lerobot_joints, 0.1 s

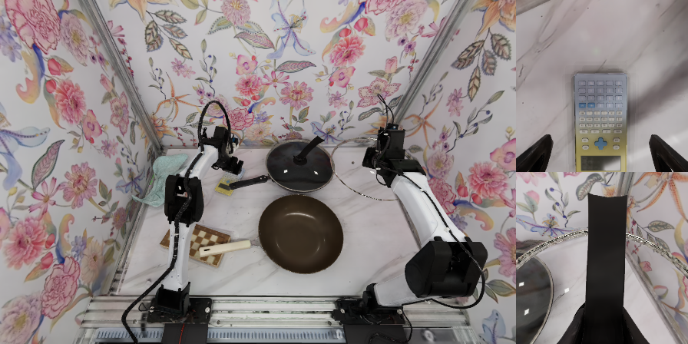R joints -2 86 80 -33 19 11, 433 -367 278, 73 -34 -60, -39 -92 5, 33. L joints -11 139 124 -53 6 11, 550 183 83, 37 -16 -92, -39 -92 1, 94. Camera -129 43 885, 63 1 -77, 1 -100 -1
{"right_j1.pos": -1.5, "right_j2.pos": 86.3, "right_j3.pos": 80.1, "right_j4.pos": -32.6, "right_j5.pos": 18.6, "right_j6.pos": 11.0, "right_grip.pos": 35, "left_j1.pos": -11.2, "left_j2.pos": 138.8, "left_j3.pos": 124.2, "left_j4.pos": -52.7, "left_j5.pos": 5.6, "left_j6.pos": 10.7, "left_grip.pos": 99}

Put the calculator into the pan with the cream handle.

{"right_j1.pos": -1.5, "right_j2.pos": 86.3, "right_j3.pos": 80.1, "right_j4.pos": -32.6, "right_j5.pos": 18.6, "right_j6.pos": 11.0, "right_grip.pos": 0, "left_j1.pos": -11.1, "left_j2.pos": 138.3, "left_j3.pos": 122.2, "left_j4.pos": -51.0, "left_j5.pos": 5.5, "left_j6.pos": 10.7, "left_grip.pos": 100}
